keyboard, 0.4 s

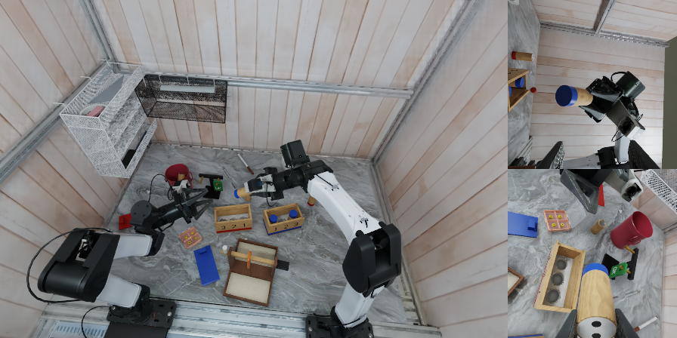R 6 638 446, -80 59 12, -23 -48 85, 29. L -140 647 422, 91 -13 40, -18 -98 9, 52. Camera 880, 1 77 64, 100 -2 0

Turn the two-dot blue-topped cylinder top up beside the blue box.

R> a38 f20 w3 i5 q14 j15 x11 L> f1
